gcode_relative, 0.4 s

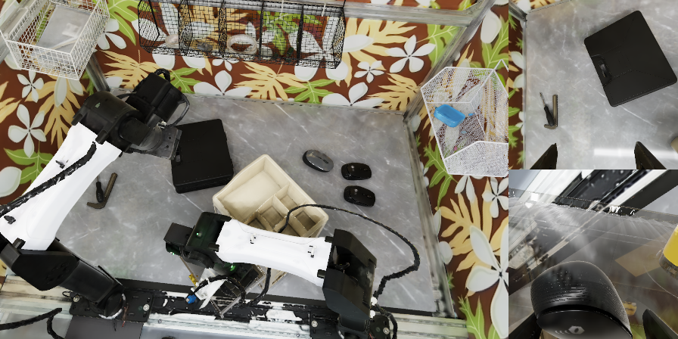R 84 -2 115, 1 -17 -99, 61 78 -12, 80. L 316 198 305, 51 17 -84, -6 -97 -23, 66. Camera -91 -46 887, 52 2 -86, 9 -100 3

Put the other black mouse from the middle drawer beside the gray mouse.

T1 G91 G1 X0.1 Y-0.5 Z-0.2 A0.0 B0.0 C0.0 S80.8
T2 G91 G1 X0.0 Y0.0 Z0.0 A0.0 B0.0 C0.0 S66.3
